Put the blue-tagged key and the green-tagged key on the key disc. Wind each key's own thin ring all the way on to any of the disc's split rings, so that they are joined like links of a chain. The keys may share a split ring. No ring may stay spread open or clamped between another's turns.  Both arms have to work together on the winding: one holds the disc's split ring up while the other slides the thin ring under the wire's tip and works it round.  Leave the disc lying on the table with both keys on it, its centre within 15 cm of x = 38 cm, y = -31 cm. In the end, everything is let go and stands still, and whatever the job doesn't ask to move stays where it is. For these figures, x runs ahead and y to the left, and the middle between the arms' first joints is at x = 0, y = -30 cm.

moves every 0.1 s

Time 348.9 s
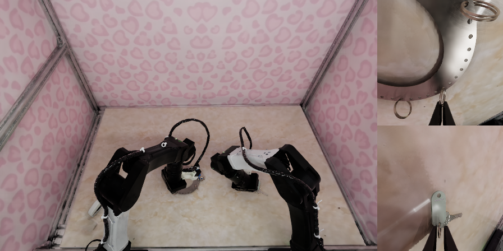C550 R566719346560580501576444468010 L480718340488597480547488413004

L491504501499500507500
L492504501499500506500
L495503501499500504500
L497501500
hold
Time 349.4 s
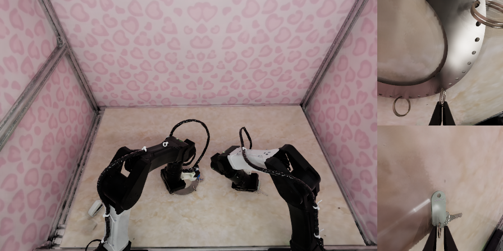C550 R566719346560580501576444468010 L478719340483596479547490412004

hold
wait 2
L501501500500499500514
L501502500500499500509
R500500501500500500490 L500501500502497494500
R500500500500500500490 L500499500504495489500
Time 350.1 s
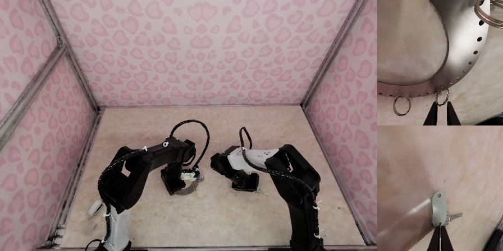C550 R566719346560580501576444468002 L477720340483596478548489413013

L500499500506494484500
L503494502509493480500
L508493505511493478500
L510493506511493477500
L511495507511494477500
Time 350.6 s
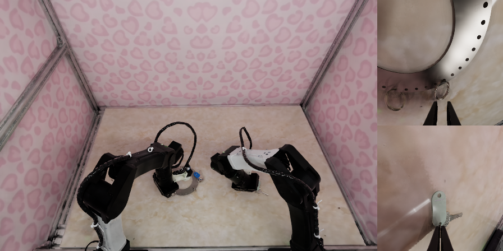C550 R566719346560580501576444468002 L475720337502599483555485418013

L511496508511494476500
L511495508511494476500
L512494509512494476500
L513494510513495476500
L513493510513495476500
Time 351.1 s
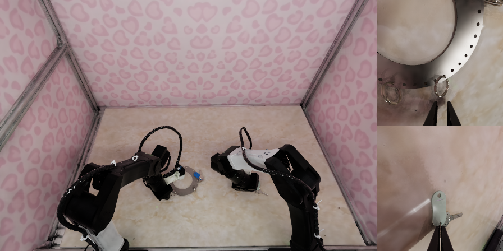C550 R566719346560580501576444468002 L474722336524597491560478423013

L513493510513495476500
L513492511514494476500
L513492511514494476500
L513493511514494476500
L512494510513494476500
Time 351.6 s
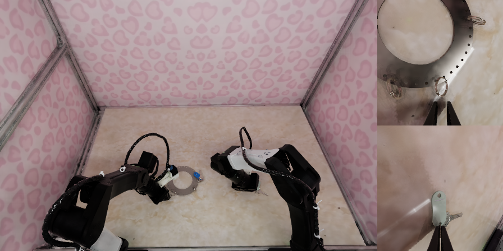C550 R566719346560580501576444468002 L476722336546588504562471427013

L510495509512494477500
L509497507512494478500
L508498506512494479500
L506499504509496486500
L504499503507498492500
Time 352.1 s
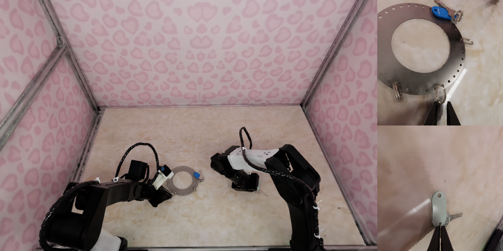C550 R566719346560580501576444468002 L478722338565574517560463429012

L502499502504499496500
L501500501503500498500
L501500500503500498500
L501500500503500498500
hold
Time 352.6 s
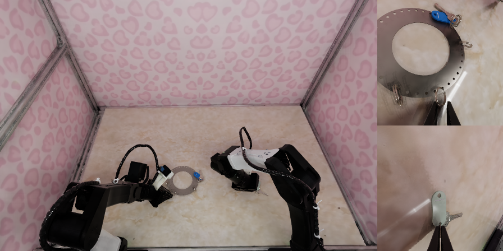C550 R566719346560580501576444468002 L479722338567572519560464429012

hold
hold
hold
hold
R500496501 L498499499494498500500
R501492501 L497498499488497499500
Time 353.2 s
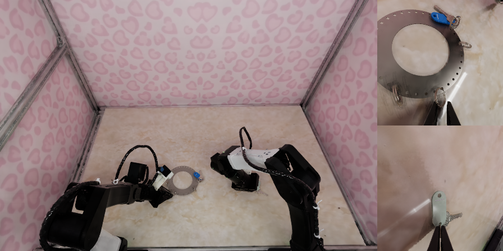C550 R566719346560580501576444468002 L479722338567572519560463429012

R503484503 L497497499482496499500
R505477502 L499496500479496498500
R509471503 L500497499479496498500
R511471502497501498498 L501497498481496497500
R514473501497501497498 L502497497483497497500
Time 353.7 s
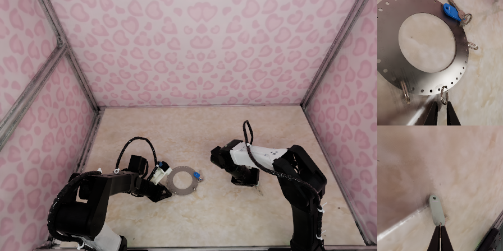C550 R565711349557582504578447467002 L478722339567574507563448443012

R514482499496501496498 L502497497488498498500
R512484497496500496498 L502498497490498498500
R510485497497500496498 L502498497491499498500
R508485497498500497498 L502498499491499498500
R508485498498501498498 L502498499492499498500
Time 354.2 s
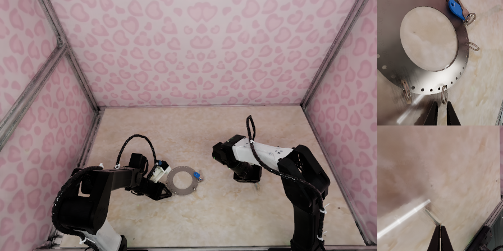C550 R566706349558581503577445468002 L478722338568573502564442450012

R508485498 L502499499492499498500
R508486498498501498498 L502499499493499498500
R509486497498501498498 L502499499492499499500
R508489497498501497498 L502499499494499499500
R508492498498501498498 L502499499495500500500
